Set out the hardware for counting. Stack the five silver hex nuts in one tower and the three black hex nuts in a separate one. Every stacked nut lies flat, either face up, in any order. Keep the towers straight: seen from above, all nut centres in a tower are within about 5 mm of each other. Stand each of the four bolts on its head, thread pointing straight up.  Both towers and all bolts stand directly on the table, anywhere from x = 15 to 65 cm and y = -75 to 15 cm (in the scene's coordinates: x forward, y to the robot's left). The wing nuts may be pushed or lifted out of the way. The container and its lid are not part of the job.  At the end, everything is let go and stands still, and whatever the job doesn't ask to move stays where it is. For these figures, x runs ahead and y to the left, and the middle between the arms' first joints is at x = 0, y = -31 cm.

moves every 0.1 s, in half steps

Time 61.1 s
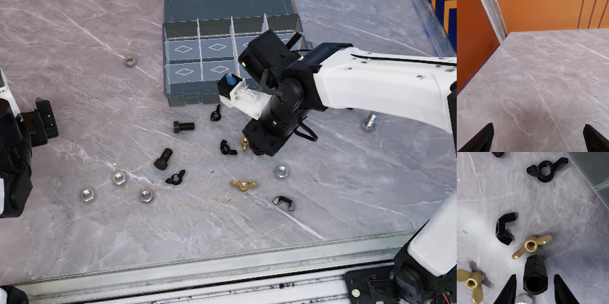C561 R518668347478596517560500580040 L404658359463537585593513534095

hold
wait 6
R502470500502502500500 L519498496490504501495
R504440501502504500500 L537494493482508502495
R504438501 L537492493482508502492
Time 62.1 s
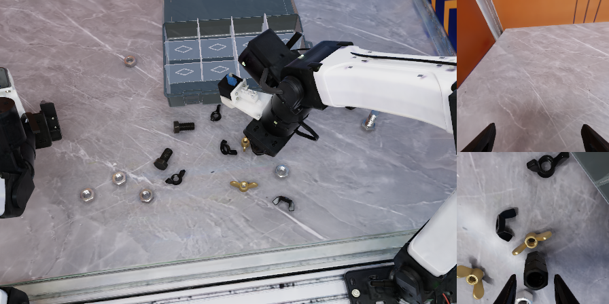C561 R519667346479597516560500580040 L408658359466541585594515530090

R515416510509516507500 L543490492478508501492
R532410514513528510500 L548504486469506502492
R540414515513532510500 L551510483465506503492
R553422523515536510500 L553510479463508503492
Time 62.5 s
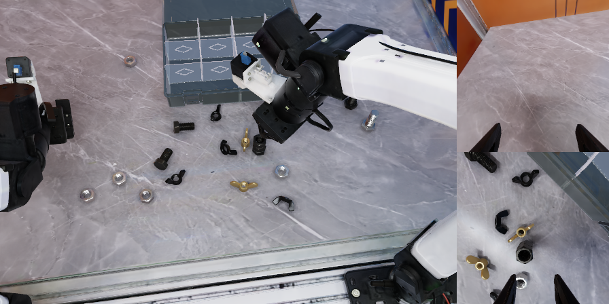C561 R522657348478595522567498574040 L416656359472548583596518522080

R563434528515536510500 L550512474459506503492
R567444529515536508500 L548512472461504503492
R573454528515536508500 L550512470461506503492
R577466524513536508500 L551514466459506505492
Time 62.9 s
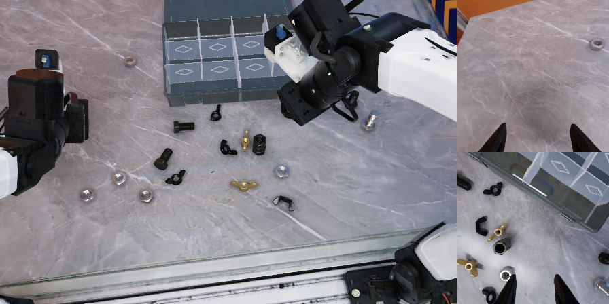C561 R532649353479592533580497561040 L426656358477560576597522512068

R575472524513534508500 L545512468461504505492
R575472528515534508500 L549512468459504505492
R574470532519534511500 L547520466457504506492
R568472533519532511500 L543526463457504506492
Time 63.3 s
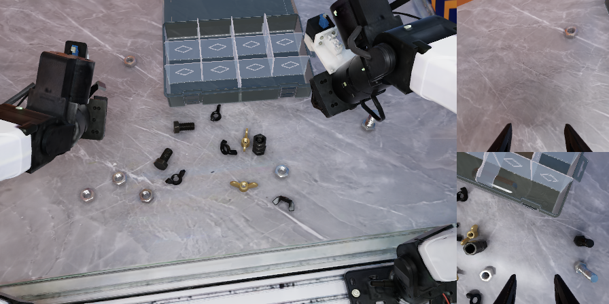C561 R547647357484590541591497542040 L438655356482573566597524501055

R570474537521532511500 L544526459457506508492
R569474541521532511500 L546522460455506508492
R567476539521532509500 L545520462457506506492
R565480539523530511500 L556520459453510506492
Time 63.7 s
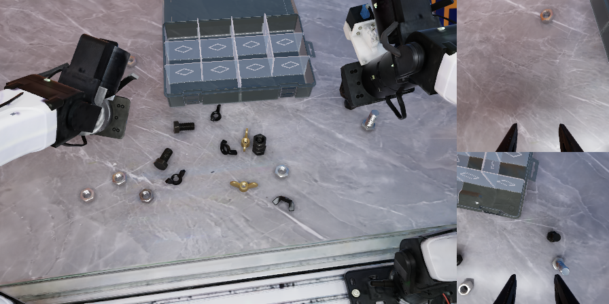C561 R559647361490587548597498525040 L448656354484582555596525491043

R561484538523530511500 L565524454449512505492
R542482532521522509500 L546522458457508506492
R517478526517512506500 L548524454455508506492
R499474520515504506500 L551524448451510508492
